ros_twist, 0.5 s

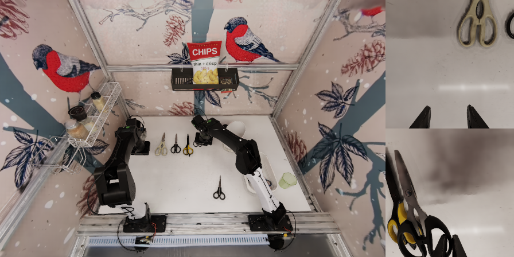R 429 10 67, 24 7 -97, -14 -98 -11, 5. L 319 342 138, 20 0 -98, -1 -100 0, 38. Camera -148 70 883, 65 0 -76, -1 -100 0

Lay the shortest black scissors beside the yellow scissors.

right_twist: {linear: {x: 0.025, y: -0.023, z: -0.037}, angular: {x: 0.00, y: 0.00, z: 0.02}}
right_gripper: {position: 0.000}
left_twist: {linear: {x: 0.000, y: 0.000, z: 0.000}, angular: {x: 0.00, y: 0.00, z: 0.00}}
left_gripper: {position: 0.038}
